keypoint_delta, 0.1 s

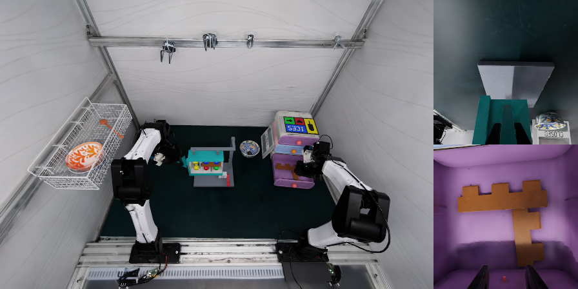R 429 761 467, -2 91 42, 98 10 -16, 36. L -167 721 487, 42 91 -1, -1 2 100, 10. Camera 865, 1 76 64, 100 -1 0

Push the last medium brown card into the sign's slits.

R509508508505508488516498496 L500500500500500490500500510
